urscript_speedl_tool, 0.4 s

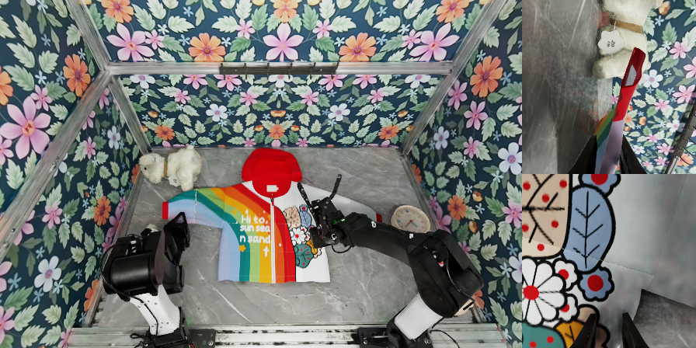R 202 876 403, -9 94 34, 96 0 27, 25. L -268 830 454, -1 23 97, -1 -97 23, 21. Camera 902, 0 79 61, 100 0 0

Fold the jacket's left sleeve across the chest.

speedl(in_tool([0.000, 0.000, 0.000, 0.00, 0.00, 0.00]), a=5) # right
rq_move(255) # right
speedl(in_tool([0.000, -0.003, 0.001, 0.01, 0.00, -0.01]), a=5) # left
rq_move(228) # left
